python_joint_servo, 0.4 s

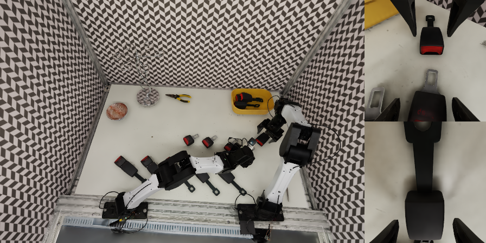R joints -16 122 95 -69 -6 32, 369 -391 38, -9 12 -99, -75 -66 -1, 71. L joints -69 140 102 4 -18 -12, 283 -277 42, 57 -61 -55, -73 -68 0, 64. Camera -117 49 971, 53 0 -85, 1 -100 0
right.servo_j([-0.272, 2.132, 1.655, -1.203, -0.097, 0.562])
right.gripper.move(0.071)
left.servo_j([-1.205, 2.445, 1.773, 0.070, -0.315, -0.206])
left.gripper.move(0.064)

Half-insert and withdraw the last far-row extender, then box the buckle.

right.servo_j([-0.272, 2.176, 1.660, -1.182, -0.096, 0.580])
right.gripper.move(0.072)
left.servo_j([-1.210, 2.475, 1.764, 0.075, -0.319, -0.214])
